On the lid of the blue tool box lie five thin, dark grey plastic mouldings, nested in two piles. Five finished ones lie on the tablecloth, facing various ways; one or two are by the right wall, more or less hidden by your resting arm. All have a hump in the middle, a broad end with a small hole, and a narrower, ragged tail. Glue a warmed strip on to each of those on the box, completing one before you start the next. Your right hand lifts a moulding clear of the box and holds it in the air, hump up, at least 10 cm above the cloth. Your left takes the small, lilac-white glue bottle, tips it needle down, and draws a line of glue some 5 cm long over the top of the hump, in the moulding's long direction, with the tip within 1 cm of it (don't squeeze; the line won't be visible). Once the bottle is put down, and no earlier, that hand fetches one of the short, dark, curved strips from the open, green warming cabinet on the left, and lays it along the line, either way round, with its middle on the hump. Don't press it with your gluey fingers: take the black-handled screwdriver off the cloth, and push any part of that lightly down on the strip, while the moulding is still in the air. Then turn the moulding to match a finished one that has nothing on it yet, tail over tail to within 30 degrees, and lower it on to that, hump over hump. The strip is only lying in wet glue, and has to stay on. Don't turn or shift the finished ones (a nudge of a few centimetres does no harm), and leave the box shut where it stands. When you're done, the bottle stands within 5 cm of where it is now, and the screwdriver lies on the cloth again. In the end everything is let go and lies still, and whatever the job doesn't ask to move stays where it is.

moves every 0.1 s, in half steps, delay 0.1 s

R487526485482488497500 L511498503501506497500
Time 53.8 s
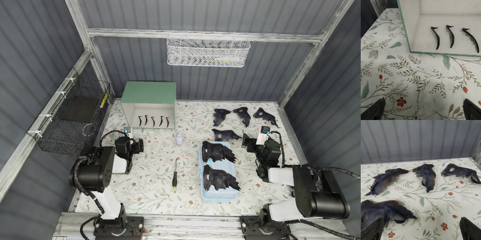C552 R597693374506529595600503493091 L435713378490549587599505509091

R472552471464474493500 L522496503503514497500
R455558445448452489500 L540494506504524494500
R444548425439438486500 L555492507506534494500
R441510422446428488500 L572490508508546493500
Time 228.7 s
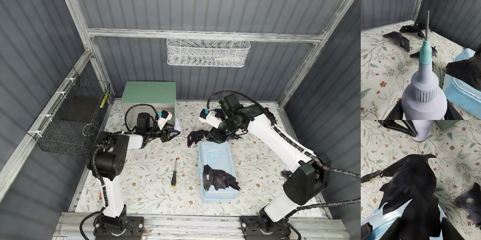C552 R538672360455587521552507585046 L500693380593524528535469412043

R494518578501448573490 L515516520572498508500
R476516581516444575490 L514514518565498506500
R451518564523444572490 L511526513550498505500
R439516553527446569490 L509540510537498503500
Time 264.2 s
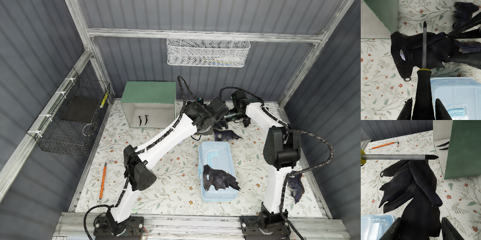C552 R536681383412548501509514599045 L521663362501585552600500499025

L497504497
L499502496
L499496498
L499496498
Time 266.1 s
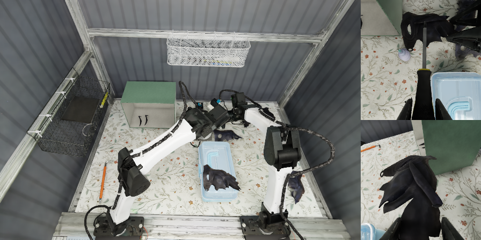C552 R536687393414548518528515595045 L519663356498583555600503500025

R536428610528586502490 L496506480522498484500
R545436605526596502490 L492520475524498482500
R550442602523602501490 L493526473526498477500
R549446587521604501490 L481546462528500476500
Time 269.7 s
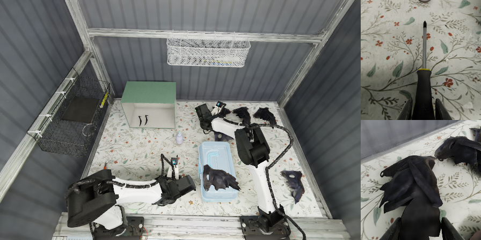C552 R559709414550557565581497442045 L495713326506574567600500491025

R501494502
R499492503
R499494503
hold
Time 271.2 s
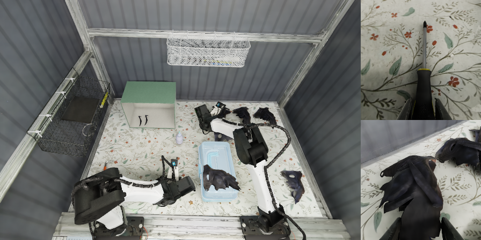C552 R559711415551555567580499440045 L495718326505576565600501491025

R503530491494498496490 L503508501
R503528491494498496490 L504504501
R503524491494498496490 L504500501
R503520491495498497490 L504500499
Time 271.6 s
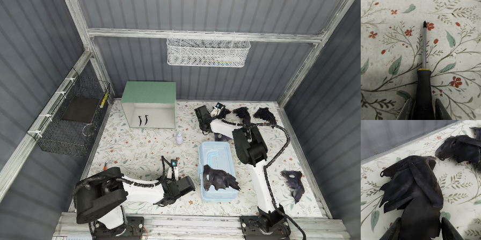C552 R559712415551555566580498440045 L495719326505576565600501491025

R503518491495498497524 L504500501499500498526
R503518491495498497524 L504500499499500498526
R502516493495498497517 L504500499499500498516
R501512496
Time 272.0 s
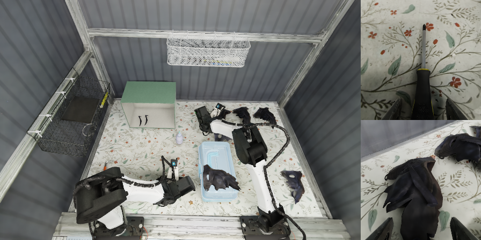C552 R559714414551555566580497440068 L495719326505576565600500491050

R499508498
R499506498
R499506498
R499504498
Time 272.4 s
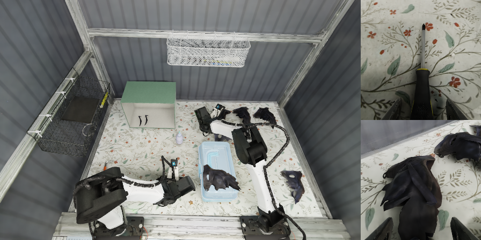C552 R559714414551556566580496441068 L495719326506576565600500491050

hold
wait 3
R500492494497500499500 L490496495497500505500
R503486489495500497500 L480492492495500510500
R501468483492500496500 L473474488495500512500
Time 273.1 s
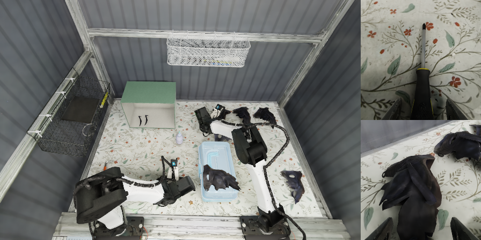C552 R559715414551556565581495441068 L494720326505577564600501492050

R500450479492500496500 L472454486495500512500
R496430482 L496430495499502498500
R494406487 L518418505504502486500
R486390490499492509500 L523436507499512484500
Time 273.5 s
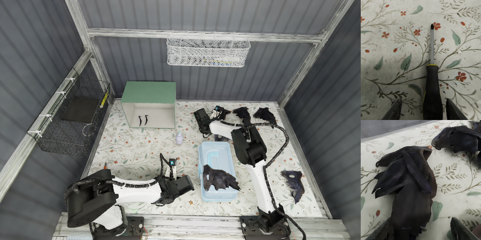C552 R559716410553559561581487443068 L492714325503578563600503492050

R480382490496484514500 L525454505491524486500
R474392471477464520500 L535458522491538480500
R469410449462448525500 L547452542496548470500
R476420411446430528500 L549448562505556463500
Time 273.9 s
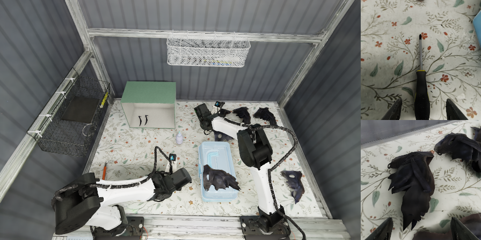C552 R556706407544565562587488451068 L495708327515579559599493484050

R484426379436418531500 L546448569513562462500
R494420359440410536500 L539452574524566465515
R495410348448408542500 L539448576533568464515
R491404337459404549494 L535450577541568466508
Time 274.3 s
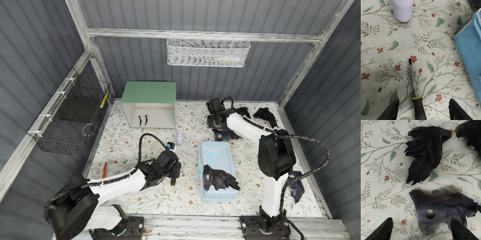C552 R555696391512585551599493488068 L496705339538575554592478466061

R487400330467402555494 L530454581546568468500
R488400321480400561500 L523464577550564471500
R489398316489400564500 L519464572552562473500
R492402311504404566500 L519464565555558474500
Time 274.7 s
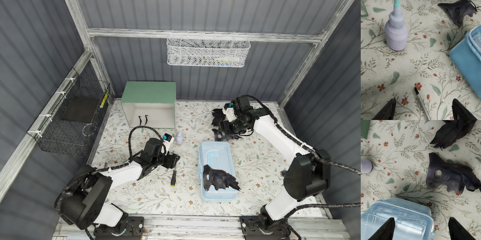C552 R558682369473590534594517529063 L494706352558563551579472445065

R494404311516406568500 L516464562555556474500
R497424316526416561500 L515464560557552475500
R499436326534424554500 L515458565559548475500
R493460342538436545500 L514454563560544477500
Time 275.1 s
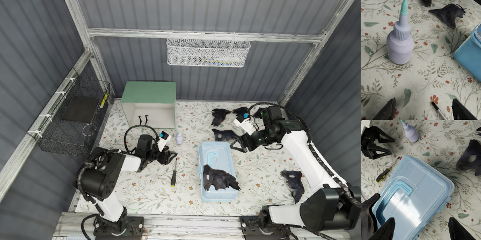C552 R563672344440577523570535563063 L492711361573552545564472429065

R492474358539446538500 L513456559558542479500
R486488378536458533500 L512460551557540482500
R485494395535466529500 L512464544555538482500
R482504411526478523500 L512468538554536485500
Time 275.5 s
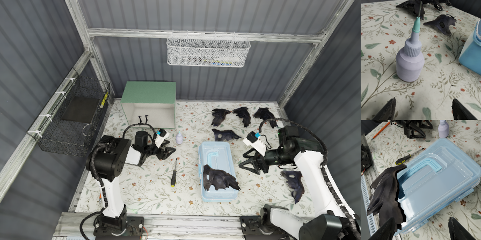C552 R566673325427566520549530582063 L492713369583538541551479417065

R481512422519486519500 L509470535552532485500
R473514431510492518500 L508474531549528488500
R472512438506494517500 L505480530543524490500
R474502452501498516500 L504482524534518493500
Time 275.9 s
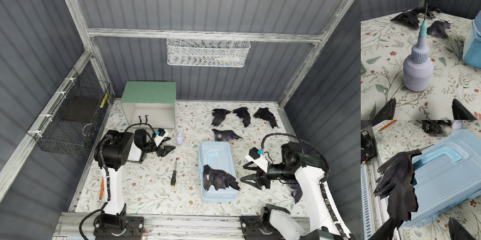C552 R565679315424562521542522588063 L492715375589528537541489409065

R477494461499500517500 L502484520526514496500
R479486475497502518500 L502480512522510495500
R481482481495502518500 L502478508520510496500
R482480485495502516500 L502478506518508496500
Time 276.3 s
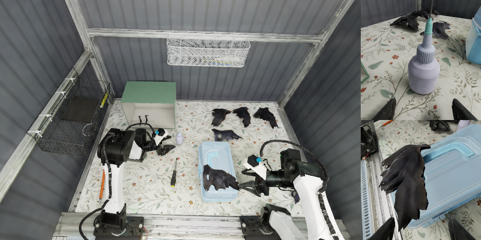C552 R564682311424562521541519589063 L492716377590524535538494408065

R482480485495502516500 L502476506516508497500
R482480485495502516500 L502476506516508497500
R485480486495502516500 L502478506516508497500
R485482486495502516500 L502480506514506498500
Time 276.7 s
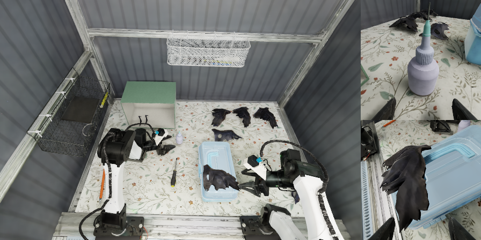C552 R564681311423561521541520589063 L492715377591523534536496407065

R488486489495502512500 L501488502508504499500
R494490494496500508500 L500496500
R497494497
hold
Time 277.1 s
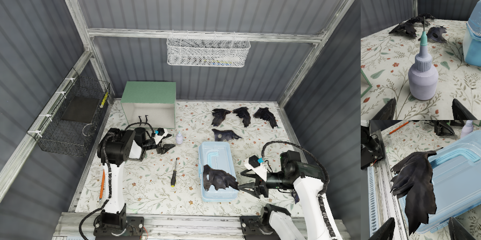C552 R562679309420557520540524589063 L492713378592520533534500406065

hold
R503500503
R504500505
R501500504
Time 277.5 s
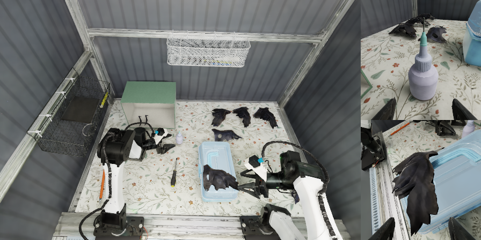C552 R562679308420556520540526588063 L492713378592520533534501406065

hold
hold
R501498504
R501498504
R503498503
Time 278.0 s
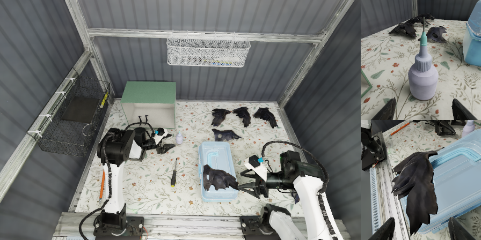C552 R562679309420556519540526588063 L492713378592520533534501406065

R503498503
hold
hold
hold
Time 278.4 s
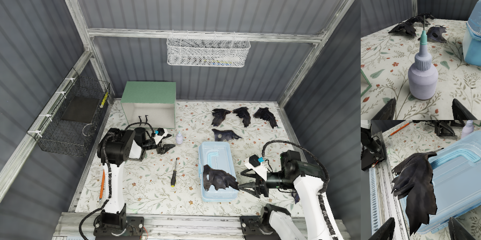C552 R562679309420556520540525588063 L492714378592521533534500406065

hold
R497508516508504498500 L508498506502498499500
R493512532514508498500 L514498510502496499500
R485520532512508498500 L528502516
R480528523504508501500 L540506519
R479530513498506501500 L550512513
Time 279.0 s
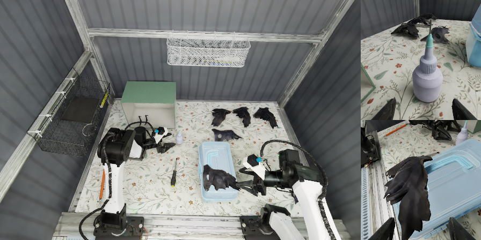C552 R560679312420555525540517590063 L493713380592520535535501406065

R480532509494506500500 L551516509
R482532497490504501500 L538514507499500498500
R484532488487502500500 L527510506
R491526492489502499500 L516504503
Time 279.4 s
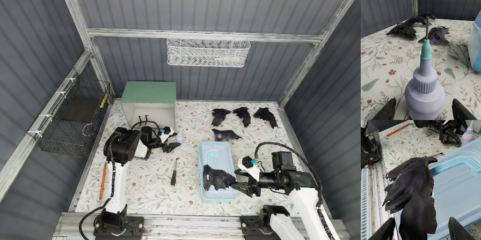C552 R556682311420555523539519590063 L500715381592521534534501406065

R497520497493502498500 L511502501
R501516502496504499500 L510502499
R503516501 L510504499
R503516501 L510504499
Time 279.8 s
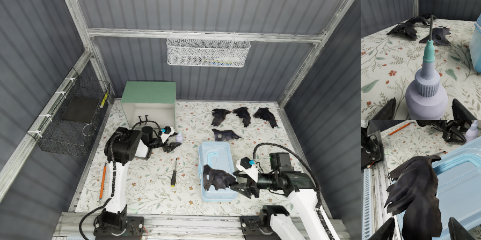C552 R555683310419555522538521590063 L501715381592521534535500406065

R503516501 L508504499
R503512501 L504502501
R501508502
R501504502
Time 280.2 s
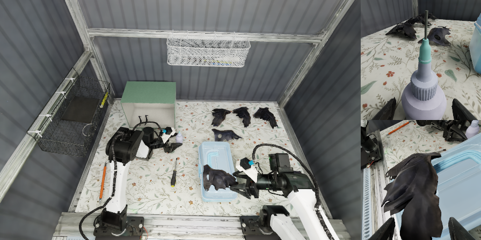C552 R556685310419555521539522589063 L502715381592520534535501406065

hold
hold
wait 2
R500500500500500500492 L499500498498502501495
R500500500500500500492 L499500498498502501495
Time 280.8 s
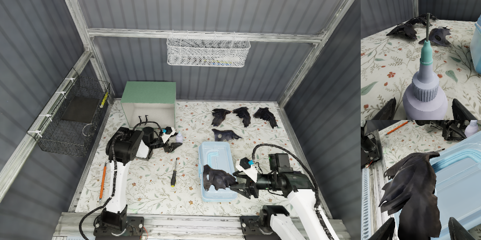C552 R556685310420556522540522589061 L502715381592520534535501406064

R500500500500500500485 L499500498498502501493
R500500500500500500485 L499502498498502501493
R500500500500500500485 L499502496498502501493
R499500498500500500485 L499502496498502501493
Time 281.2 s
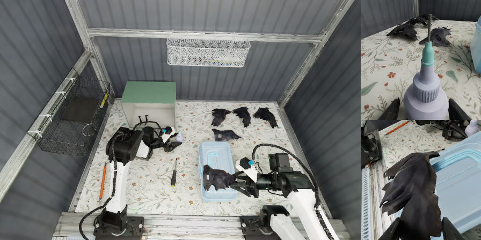C552 R556685310420556522540522589047 L502715382592520534535501406054

R500500500500500500492 L499500496500502500493
R500500500500500500492 L501500497500502500493
R500500500500500500492 L501498497500502500493
L501498497502500499493
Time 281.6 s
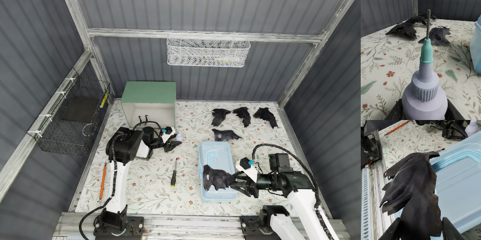C552 R556685310420556522540522589046 L502716381592520534535500406044

L500498500502500499493
L500498500502500499495
L500498500502500499495
R499490492494500500490 L499492498498500501506
